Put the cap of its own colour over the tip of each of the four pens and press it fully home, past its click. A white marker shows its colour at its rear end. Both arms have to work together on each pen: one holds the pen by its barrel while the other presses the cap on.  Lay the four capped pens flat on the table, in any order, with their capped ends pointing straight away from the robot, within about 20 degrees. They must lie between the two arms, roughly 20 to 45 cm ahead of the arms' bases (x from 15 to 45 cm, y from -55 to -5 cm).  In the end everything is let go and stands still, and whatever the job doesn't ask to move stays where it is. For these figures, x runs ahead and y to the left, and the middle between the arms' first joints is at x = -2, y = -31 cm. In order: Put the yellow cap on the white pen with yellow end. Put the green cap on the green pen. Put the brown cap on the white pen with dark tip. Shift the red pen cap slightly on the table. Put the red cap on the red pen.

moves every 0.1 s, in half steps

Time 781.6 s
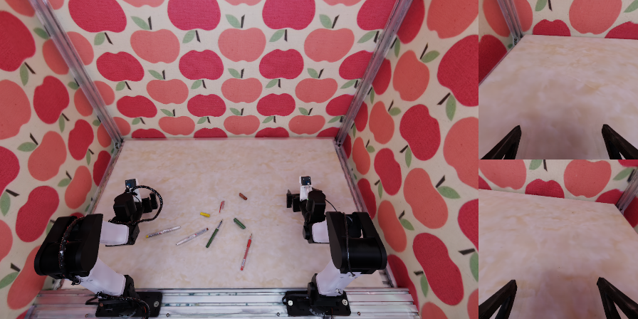C550 R559708376499541591599491505093 L395710374486542589599500515093

R484498497498496500500 L506484489496506499500
R467498492496492501500 L512468480494514499500
R422494483488480500491 L524454460486534499488
R385484474484470501491 L533454445478550500488
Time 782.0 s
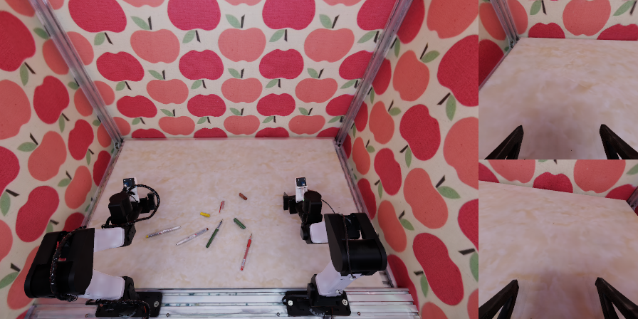C550 R552710373492545589599491513087 L396704370493544590600499508085

R359474469478460500488 L541482433467564504486
R353474470472454499492 L554504429458574504492
R351482468465448493488 L561520426454580506489
R349492457458444488492 L564524423454584507492
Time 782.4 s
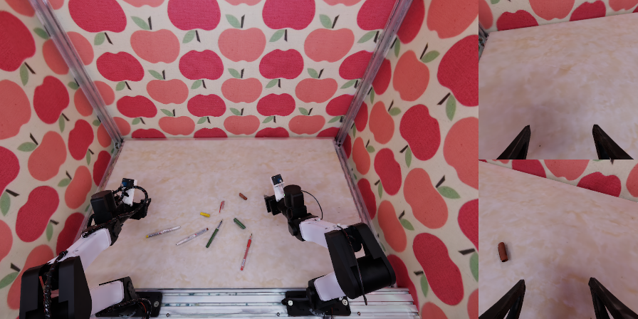C550 R527705370471555578592493539072 L400702362517559579598501478069

R345506448455438481489 L562520420459586511489
R346514444455434479492 L560518418463586511493
R348534441454432473488 L559524416465586514489
R353548437455430469492 L555526413466584516492
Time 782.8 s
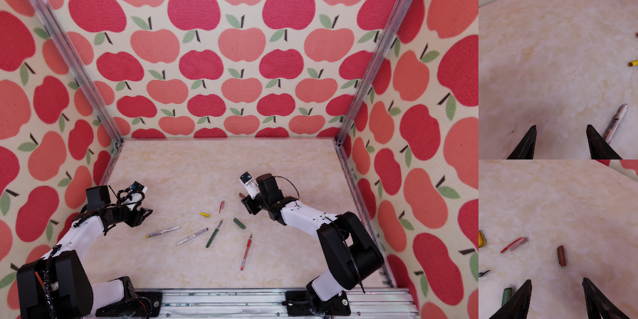C550 R501705365455572553573495568057 L406705352538574556582501443056

R354548435461432468488 L551528412470584519488
R353542437466434467492 L549526412474584521492
R361538439473440470489 L549530412477582522488
R368534442477446471493 L548534409479578525491
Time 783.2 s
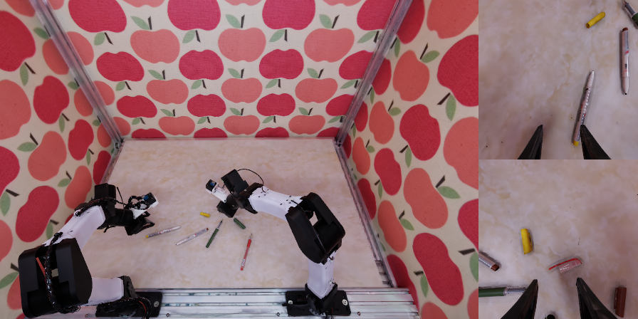C550 R475712358453584526546498589043 L413710341546584529554500416041

R408528450482460476494 L535532423484562521491
R438520460485472481500 L524530437488546518495
R479512472488486488500 L511522455490528510500
R495504483491492492500 L507514465491516504500
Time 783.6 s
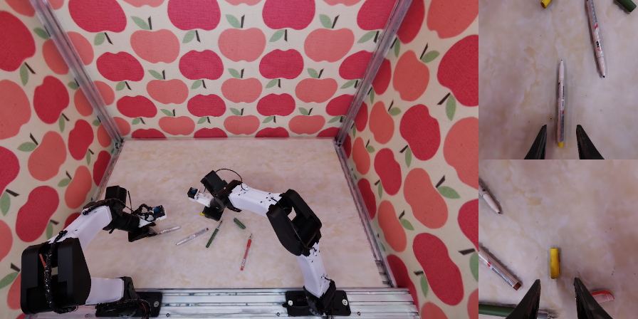C550 R465715354458589516533499594039 L416714334543589516534501406034

R500502488494496497500 L504504478494508501500
R496500491496496497500 L506502481494504499500
R493498493 L506502481492504499500
R493498495 L506502481492504499500
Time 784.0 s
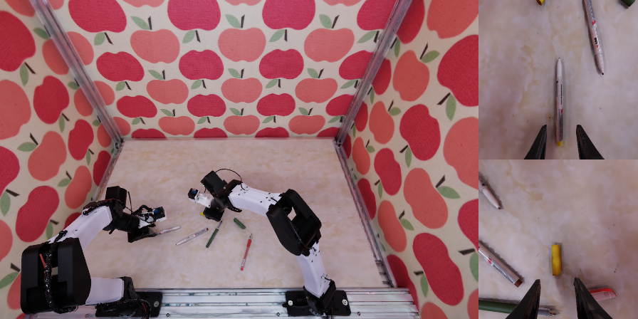C550 R465715353459590514533500594039 L416714334542589515532501405034

R493498495 L505500485494502499500
R495498495 L504500489
R497500495 L503500494
hold
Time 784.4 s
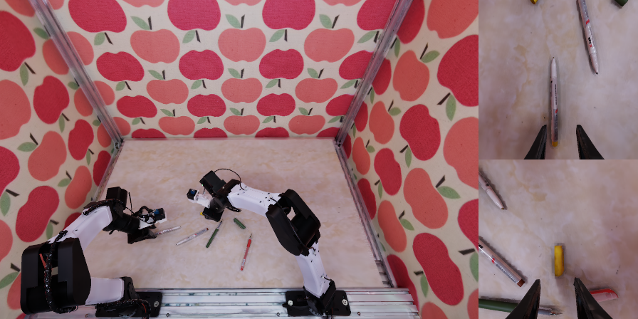C550 R465715353459590513532500595039 L416714332543590513531499405034

hold
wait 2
R495504503500498502500 L499504504
R493508507 L499510508
R484522511500492502500 L497526514
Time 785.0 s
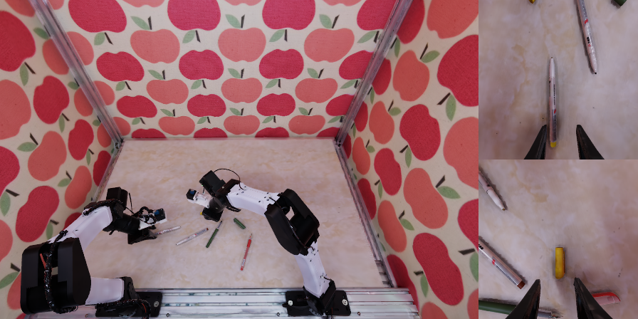C550 R464716353459590512531501595039 L417715332543590512531498405034

R477534516500490502500 L494542519
R481536517502492502500 L494546521
R487532514504494503500 L494540521
R494524511 L494532519506500501500
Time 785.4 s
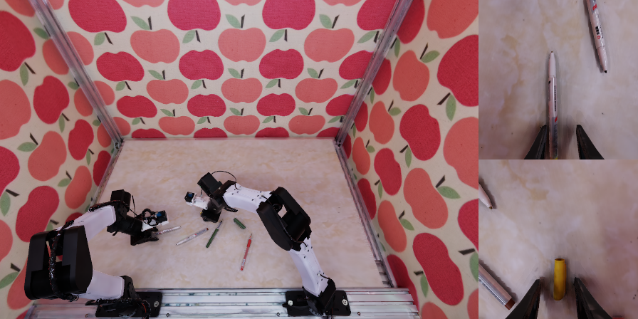C550 R461722354459591509527502596039 L416721332543590510531495405034

R494520509 L495530517506500501500
R499520506 L495522515
R504520503 L495514513
R506518499 L495514507
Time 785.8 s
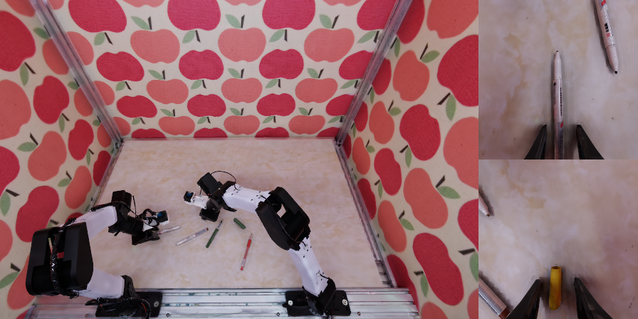C550 R460722355457589511526500597039 L416723334544589512531498405034

R509518498 L495514503
R511518496 L495514503
R511518496 L494512501
R511518496 L494512499
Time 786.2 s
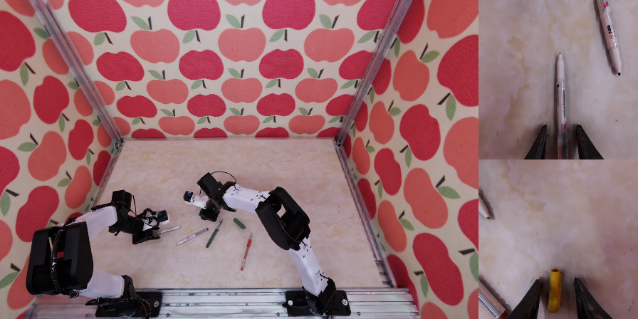C550 R459722356455589512525500597039 L417723335544589513531499405034

R513518494497502495500 L494512497
R516518493495502493500 L495512495
R516518493495502493500 L495512495
R518518493496502491500 L493512495
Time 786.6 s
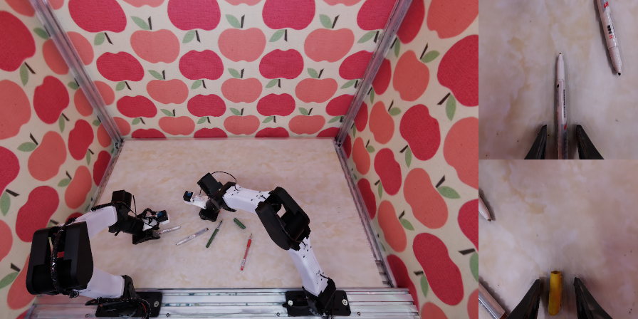C550 R459722356454588512525500597039 L417723335544589513531499405034

R518518493496502491461 L493512495497498504467
R518518493496502491461 L493512495497498504467
R518518493496502491483 L496512491495498503487
R518518493496502491488 L496510489493498503493
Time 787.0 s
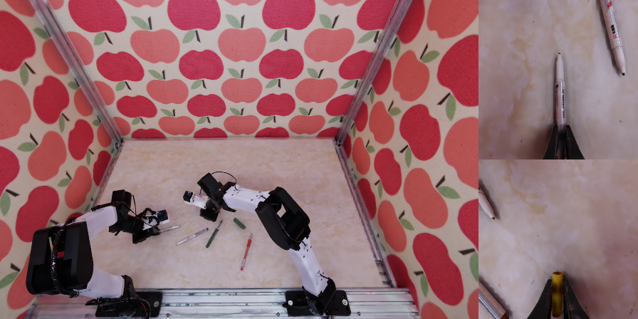C550 R458722356454588512525500597013 L417723336544589515531501405009

R518518493496502491488 L496510489493498503493
R518518493496502491488 L494510489493498503493
R518460493496502491490 L494510489493498503493
R516402493496502491490 L494510489493498503493
R513370494497502493490 L496510489493500503493
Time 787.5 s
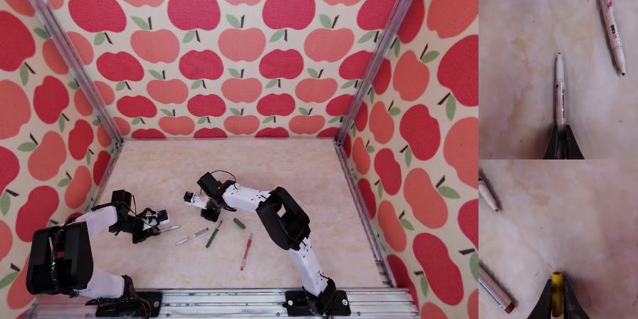C550 R461720354459591508525503597013 L417723336544589515531501405009

R503342505 L496510489493500503493
R519346510520500502490 L496510489493500503493
R537360511535496500490 L496510489493498503493
R559384511554490494490 L496480489493498503493
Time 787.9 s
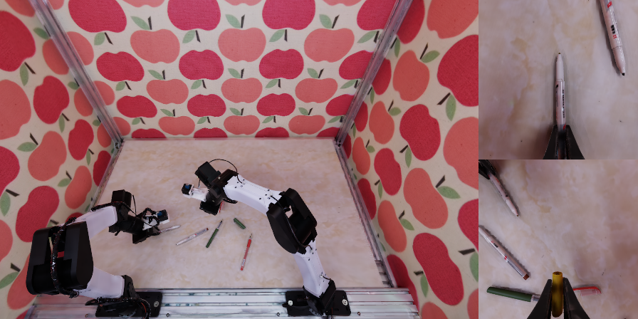C550 R464706354461591512524497597013 L417723336544589515531501405009

R570406515569484493490 L494450489493498503493
R567420523579482493490 L494426491
R555418533586480496490 L498404500
R543408543593478502490 L530398524502506498493
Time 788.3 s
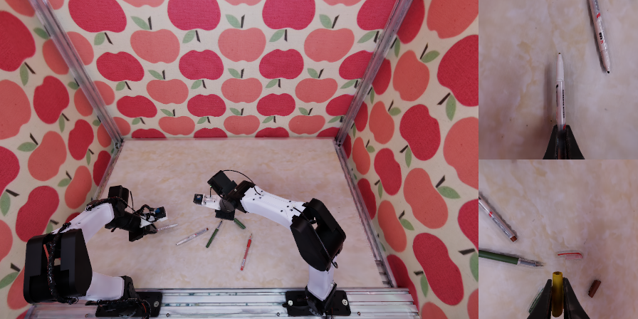C550 R478704351468589532512470595013 L416715335542590513530499405009

R538400546597478504490 L564402539500512498493
R538396548598478509490 L599416556499522496493
R539394550600480511490 L616430567495524495493
R535410551597480514490 L620444574494524497493
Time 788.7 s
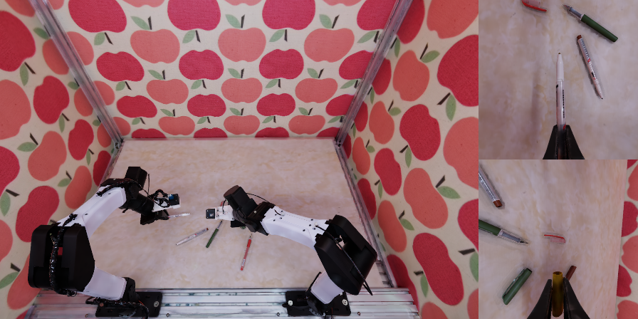C550 R489703351464574556496438579013 L431704345543590506514499401009

R531424551593482516490 L623448579496524497493
R498446553572490518490 L623452570498520498493
R464460548555494521490 L622458564498518498493
R451442546542498524490 L597474537498508498493
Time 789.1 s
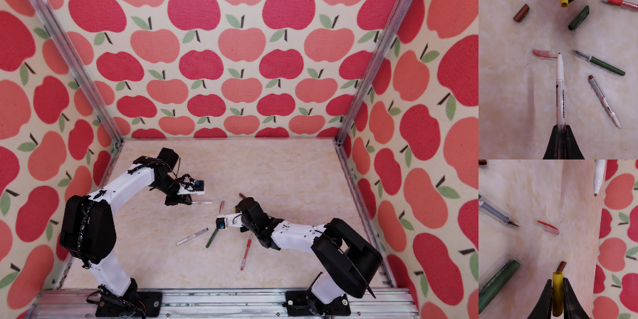C550 R493708354459560569490422562013 L451700357543590498498499400009

R463440534532502522490 L572488516
R475432524525502519490 L536492503496494497493
R479432523521504518490 L517486507501494496493
R484440519517502516490 L510482512503494496493
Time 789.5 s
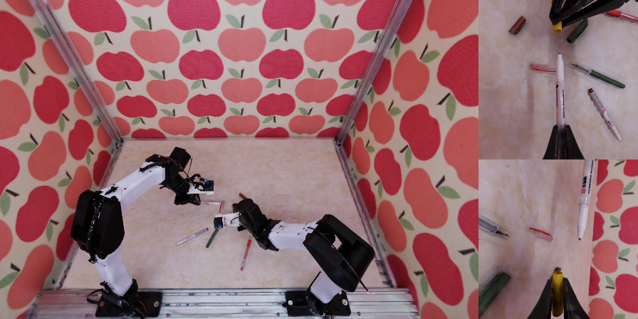C550 R491707356457555572493419558013 L457702356542590495497496400009

R484444517516502513490 L510480514503496494493
R487448516514502513490 L510480514503496494493
R488456512512502510490 L510480514505496495493
R490462510508502510490 L508480512503496494493
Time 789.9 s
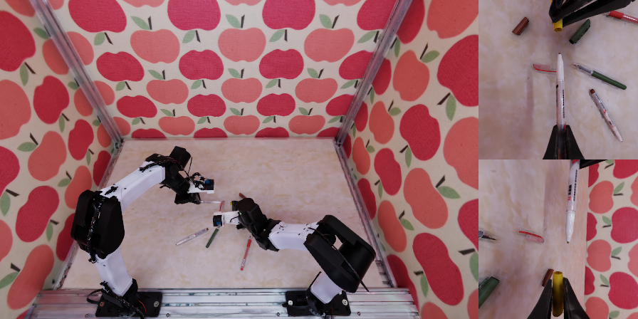C550 R489703357456550575496416554013 L457701357543590497499497400009

R493472507507500507490 L507484507
R497484506 L505488505
R500496502 L504492501
L502496498
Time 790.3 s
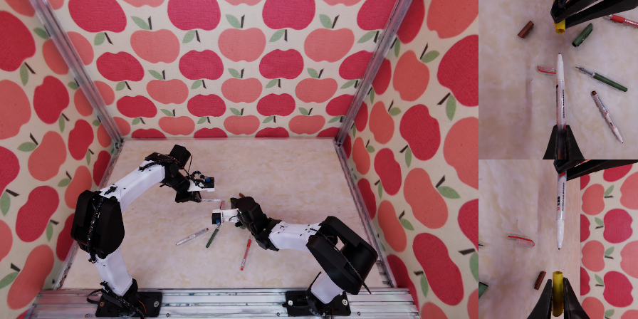C550 R488700358455546576498414551013 L458700358544590498500498400009

R500504500 L502496498
R502504500 L500496498
R502504500
R500504500
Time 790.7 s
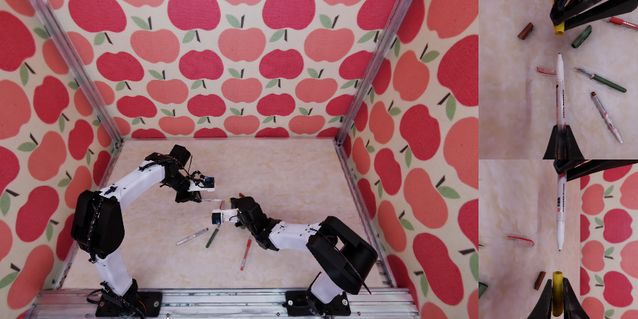C550 R488700358455546576498414551013 L458700358545590497500497400009

R500504498
R500504498
R502504498
R500504498
R500504498
R500504498
R502504500
R502504500
R502504500
R500504498
R496504499 L500504500501502496493
R492502499 L500510500501504492493
R484500501 L502512500501502492493
R473500501 L500512498501502494493
R471504501 L498508502
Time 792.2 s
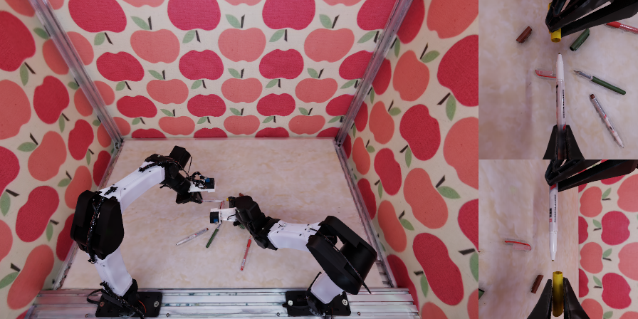C550 R486698359453545576499414550013 L459700357547588497499497400009

R480512500 L497506504
R492518499497504495490 L498506502
R494516499 L498506502
R496514499 L498506500
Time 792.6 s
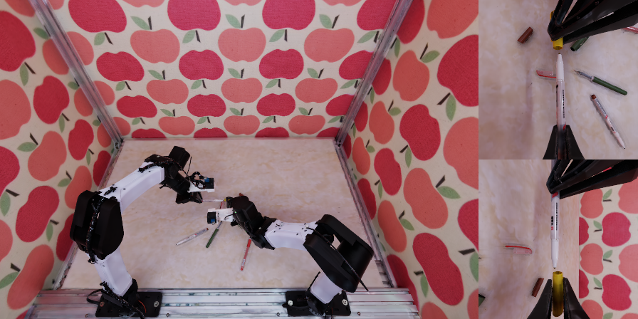C550 R484698358454546576498414551013 L459700358548588497499498400009

R496512499 L498504500
R496512499
R496512499
R498510500
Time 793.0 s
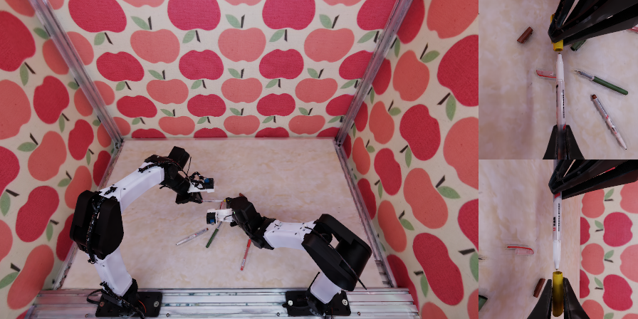C550 R484699358455547576498414552013 L459701358548588498498498400009

hold
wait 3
L498502502
L495502503
L496502501
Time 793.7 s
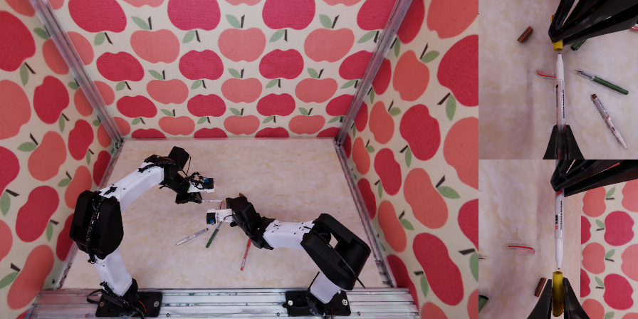C550 R484700358456547576498414552013 L459701358548588498498498400009

L498502502
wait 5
L500504502
L500506502
L500504502
L500504502
L500504502
L500504502
L500504502
L500504502
L500504500
L500504500
L500504500
L500504500
L500504500
L500504500
L500504500
hold
hold
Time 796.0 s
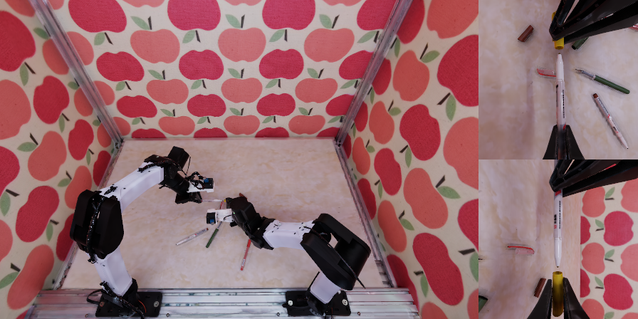C550 R484700358456547576498414551013 L458701358548588498498498400009

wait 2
R496500499
R494500499
R488500500
R484500501
R479500502
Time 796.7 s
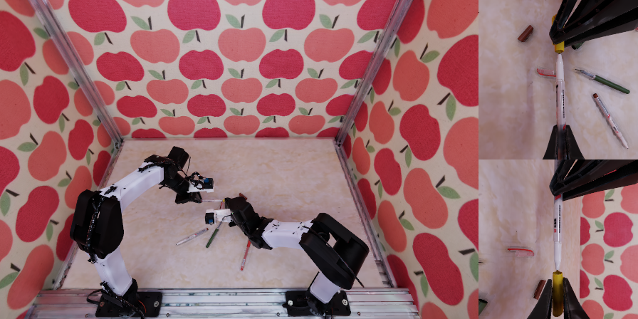C550 R483700358455547576498414551013 L458701358548588498498498400009

R478500500
R480500500
R482502501
R480502500 L506502501
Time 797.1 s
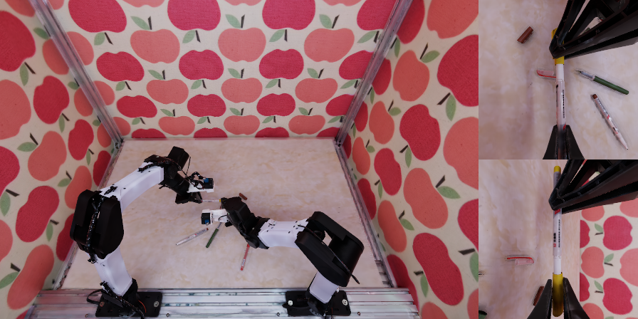C550 R479699358455546576498414551013 L459701358549587497498498400009

R478502500 L514502501
R482500499498500500490 L518500501
R486498497498498502490 L518498503500500498493
R490496498 L515496505
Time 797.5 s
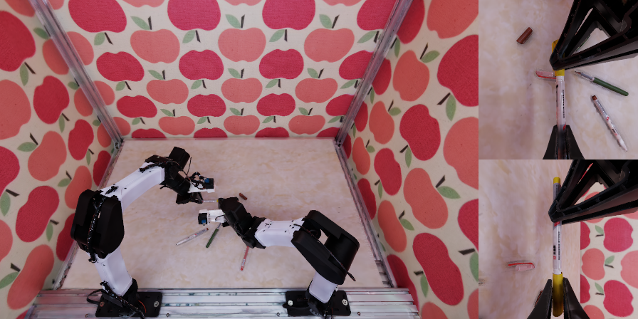C550 R477700358455547576498414551013 L459702358549587497498497400009

R488494498 L515494507503502496493
R490492498 L513494507
R490492498 L513494507
R492492499 L513494507
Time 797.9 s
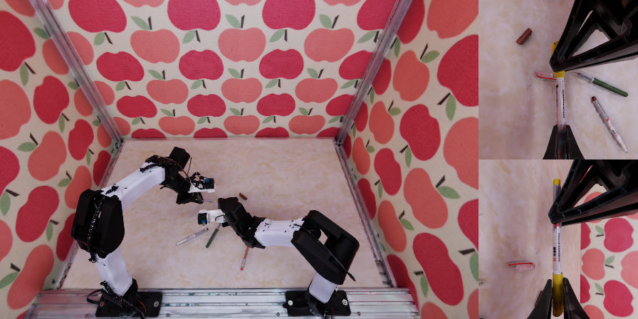C550 R477700358455547576497414552013 L460702357549587496498497400009

R492492499 L513494507
R492492500 L511494506
R492492499 L509492506
R490492498 L507492505
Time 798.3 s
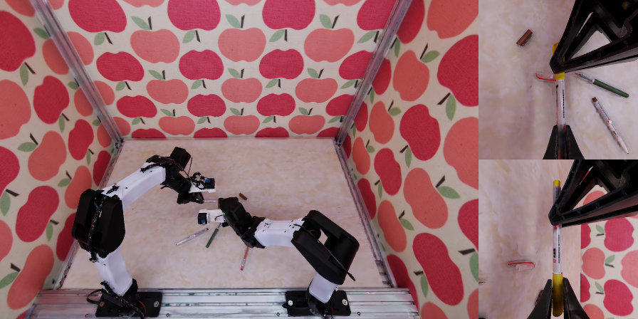C550 R477700358456547576498414552013 L460702358549587496498497400009

R490492498 L507492505
R490494498 L506494503
R491494496 L506496503
R491496496 L506496501
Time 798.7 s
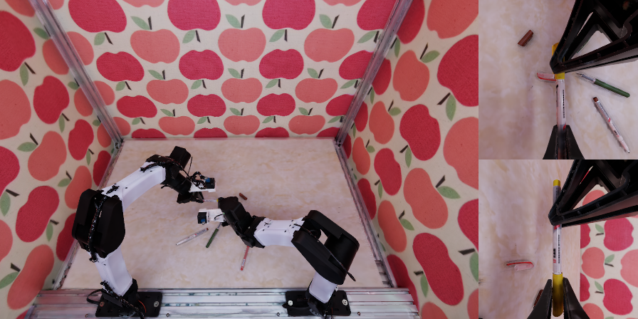C550 R477700359456547576498414552013 L460701358549587497497498400009

R493496497 L506496501
R493496497 L506496501
R493496497 L506496501
R493496497 L506496503
R493496497 L506498503
R477488492503490507490 L520490502501502492493
R464480485504484513490 L535484500503504486493
R449470478503478517490 L549476501504508478493
R436460472504472521490 L563468500507512473493
R429454468506468523490 L569464499508514469493
R421450465505466525490 L575460500509516465493
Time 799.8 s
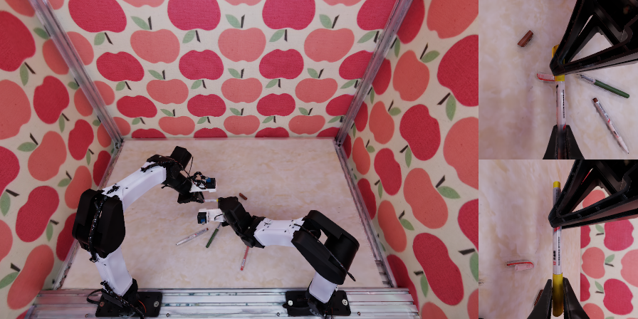C550 R477700359456547576498415552013 L461701358549587497498498400009

R423450465505466525490 L575460500509516465493
R423450465505466525490 L573460500509516465493
R423450465505466525490 L573460500509516465493
R423450465505466525490 L573460500509516465493
R423450467505466525490 L573460500509516465493
R423450467505466525490 L573460500509516465493
R423450465505466525490 L573460500509516465493
R423450467505466525490 L573460500509516465493
R442462475504474519490 L555470500507512473493
R462472485504482513490 L536480503505506483493
R476482489502488509490 L522486502504504489493
R489490496501494504490 L507494503503500496493
R500496500502498502490 L498498502502500500493
R510502502500502498490 L487504502501498504493
R512504502 L485504503501496506493
R514506503501504496490 L484504501501496506493
R514504503 L484504501501496506493
R514504503 L483504503501496506493
R513504505 L483504503501496506493
R513504505 L483504503501496506493
R514504503 L483504503501496506493
R512504502 L484504501501498506493
R512504502 L484504501501498506493
R512504502 L485504501
R512504502 L488504500
R510504502 L490504498
R510504502 L490504498
R510504502 L490504498
R510504502 L490504498
R510504502 L492504499
R510506502 L492504499
R508506501 L492504499
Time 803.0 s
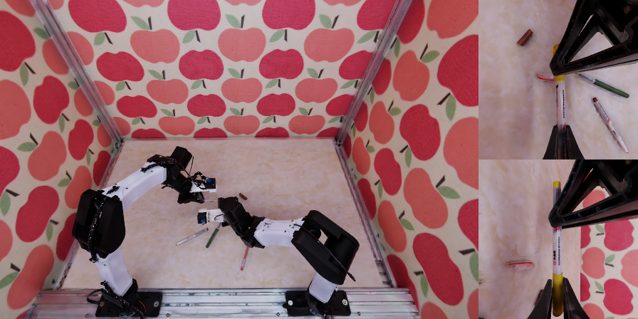C550 R477700358456547576498414552013 L461701358548588497498498400009

R508504501 L492504499
R508506501 L492504499
R508504500 L492504499
R506504499 L492504499
R504504499498500498517 L492504499
R504504499498500498517 L492502499
R504504499498500498514 L494502499
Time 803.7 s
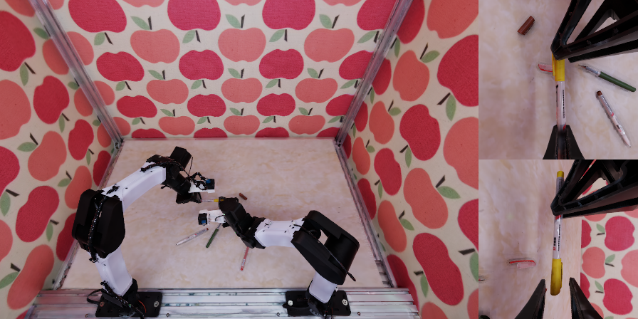C550 R478701358457548576496414552029 L457703359542591500500500400009

L512494490496502491493
R498496502 L525488486494504487493
R496496501 L525488486495504485493
R506490491 L509488487494504487493
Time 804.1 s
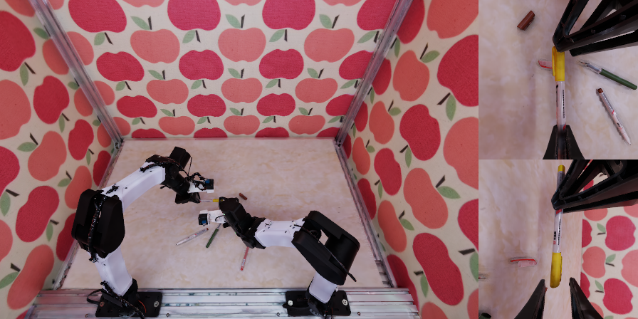C550 R478701358457548576496415552029 L457703359542591499500499400009

R514484480 L489490492496504487493
R532484461487510504500 L465496489498476491493
R544494449473518503500 L447502488499450494493
R545518454454532506500 L449506488503420494493
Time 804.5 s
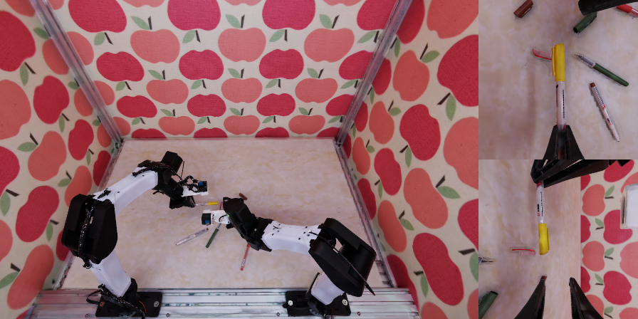C550 R483696354459551576501417556029 L450704354544590501513495401009

R542544459440542505500 L456506504507402495493
R536560470429548509500 L462508517509390498493
R532558473426552512500 L462510527509382498493
R530566473425552518505 L462512529511378498493
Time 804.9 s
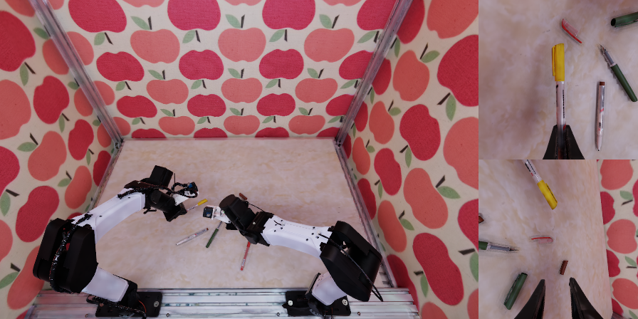C550 R487698350470569567520436574030 L443708350535591522559496419009

R530574469423552522505 L462512527511376498493
R533576468424554526500 L459512525513374498493
R525568466427552533500 L453514524513374498493
R519562467432550538500 L447524520513386498493
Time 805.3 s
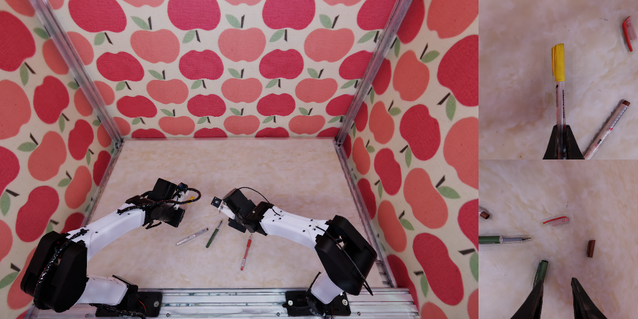C550 R493706348476584549548467581033 L437712348516592536593499462009

R515556466435548541500 L446534518515400499493
R508550471447540535500 L460540519515430499493
R506552469456530528500 L477542522515456499493
R502546470468516516500 L493536527515476499493
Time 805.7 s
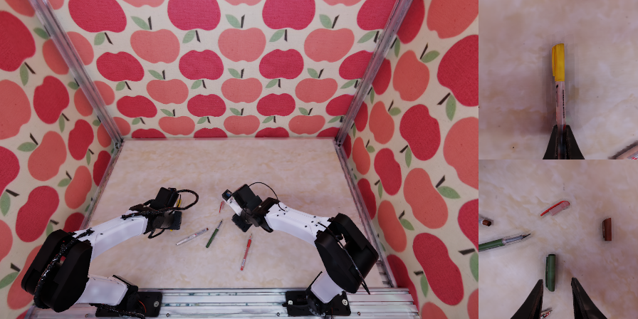C550 R496710346470588536567492574033 L431719347502591540600501494009

R496536477478508510500 L499534528513486498493
R490522488487504506500 L503520527513492498493
R491520492489502504500 L503508525510494500493
R493520495491502502500 L503504519508494501493
